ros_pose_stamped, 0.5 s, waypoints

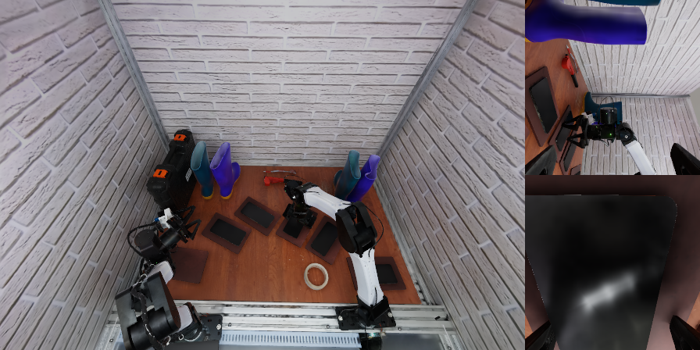R 382 -128 22, -3 -2 -100, -56 -83 3, 93. L 337 305 213, 77 -64 -1, 3 1 100, 93. Camera -78 74 936, 64 -4 -77, -6 -100 1
right_pose: {position: {x: 0.3824, y: -0.1276, z: 0.0220}, orientation: {x: 0.957, y: -0.290, z: -0.010, w: 0.015}}
right_gripper: {position: 0.0926}
left_pose: {position: {x: 0.3371, y: 0.3046, z: 0.2134}, orientation: {x: 0.641, y: 0.309, z: 0.288, w: 0.641}}
left_gripper: {position: 0.0931}

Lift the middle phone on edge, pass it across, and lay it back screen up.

right_pose: {position: {x: 0.3676, y: -0.1097, z: 0.0338}, orientation: {x: 0.955, y: -0.295, z: 0.001, w: -0.001}}
right_gripper: {position: 0.0937}
left_pose: {position: {x: 0.3371, y: 0.3045, z: 0.2132}, orientation: {x: 0.641, y: 0.309, z: 0.288, w: 0.641}}
left_gripper: {position: 0.0938}
